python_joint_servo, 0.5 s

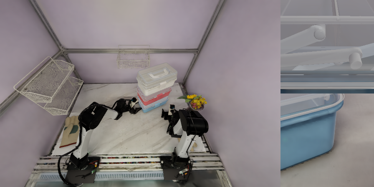R joints -6 111 16 75 -6 -2, 381 -321 32, 94 1 -34, 1 -100 0, 91. L joints -32 132 65 45 31 12, 426 -60 38, 41 -86 -30, -90 -43 -1, 69. Camera -55 -61 801, 63 -1 -77, -1 -100 1
right.servo_j([-0.110, 1.932, 0.279, 1.309, -0.101, -0.042])
right.gripper.move(0.091)
left.servo_j([-0.556, 2.307, 1.143, 0.794, 0.546, 0.212])
left.gripper.move(0.069)

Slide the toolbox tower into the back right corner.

right.gripper.move(0.092)
left.servo_j([-0.618, 2.506, 1.523, 0.627, 0.568, 0.191])
